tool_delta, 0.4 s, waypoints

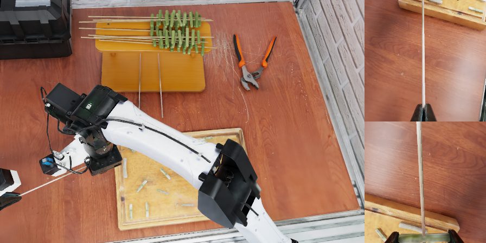R -114 766 237, -12 99 -7, -47 0 88, 46. L -281 769 148, 62 72 33, 47 -1 -88, 1. Camera 872, 9 91 40, 99 -10 0

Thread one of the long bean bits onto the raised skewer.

R511499502501505499497 L500501500501501500499
